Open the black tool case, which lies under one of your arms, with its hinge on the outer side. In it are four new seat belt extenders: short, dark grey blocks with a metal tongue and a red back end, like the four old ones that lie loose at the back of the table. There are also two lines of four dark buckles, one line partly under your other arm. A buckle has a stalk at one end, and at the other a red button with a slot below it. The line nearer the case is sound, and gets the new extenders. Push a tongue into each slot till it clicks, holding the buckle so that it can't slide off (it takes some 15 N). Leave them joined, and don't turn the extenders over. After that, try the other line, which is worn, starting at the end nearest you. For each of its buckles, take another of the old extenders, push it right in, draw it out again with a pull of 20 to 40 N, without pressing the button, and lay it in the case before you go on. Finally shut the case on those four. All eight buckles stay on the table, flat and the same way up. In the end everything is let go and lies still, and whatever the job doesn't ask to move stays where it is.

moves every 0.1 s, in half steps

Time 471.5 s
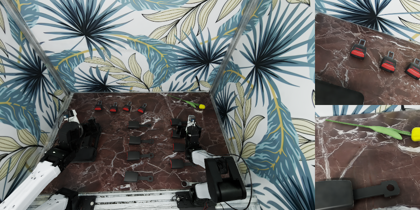C552 R555699368511539592599500489093 L410668352486541590594478524093

R470500497500486500493 L502508492492492492500
R438500494500472500493 L502516484485484484500
R434500493500472498500 L502516484483482484500
R422496491500464498493 L500514482482476482500
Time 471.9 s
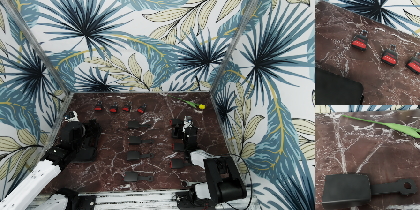C552 R548700368501540592600500499085 L411671350485548586592474530093

R418492492502462498493 L497514479478472479500
R428492492502466498500 L495514478480474481500
R420490490502464498493 L493518476478472481500
R416490491502462498493 L494522472476470478500
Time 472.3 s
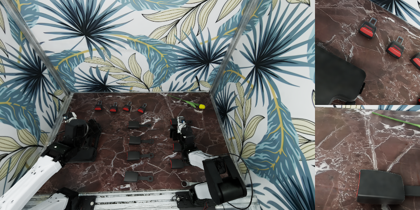C552 R536701366485541590599500516075 L412673348482558579585468543093

R426490494502466498500 L495518476479474483500
R421488495504464499493 L496518472478472481500
R415488497504460499493 L494522470476470480500
R422484501504464499500 L496518474479474483500
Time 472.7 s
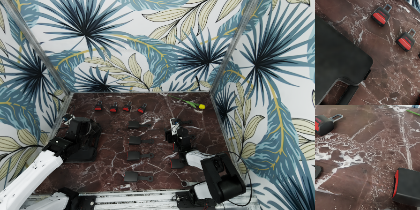C552 R525702363469542585594500534067 L412676345479568570575465556093

R415478503506462499492 L496520470477474483500
R411476503508460500492 L499522467474472480500
R420482500506464499500 L502518472478476481500
R416484498506462501493 L505520470476476478500
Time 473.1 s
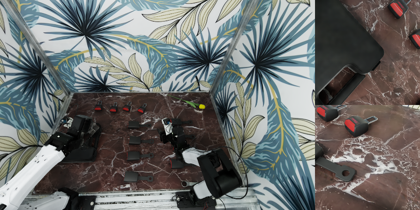C552 R513702363455542578586500550058 L412679342478576561564465568093

R411482496506460501493 L504524466474476478500
R418480498506464501500 L503520470476478480500
R415480497506462501493 L503522470474476480500
R411482494504460501493 L502524466472474477500
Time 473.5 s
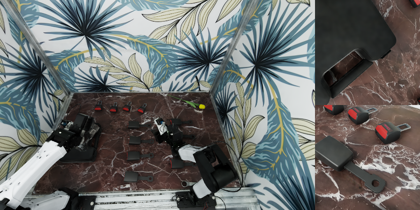C552 R502701362441542569576500565049 L414682339481584550553466577093

R421486495504464499500 L499520469476476480500
R416486491504460499493 L501522467474476480500
R412488490504458499493 L502522466472474477500
R422488493502462500500 L501518469474476480500
